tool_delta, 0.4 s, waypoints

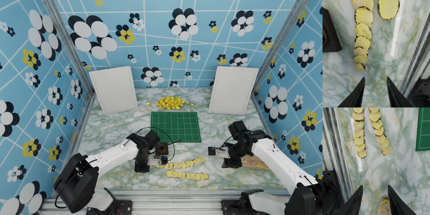R 288 789 300, -25 97 1, 9 1 100, 52. L -92 831 288, 2 100 -1, 1 -1 -100, 45. Camera 882, -1 78 62, 100 1 0

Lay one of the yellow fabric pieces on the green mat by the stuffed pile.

R500500500500500500501 L623519505502506463499
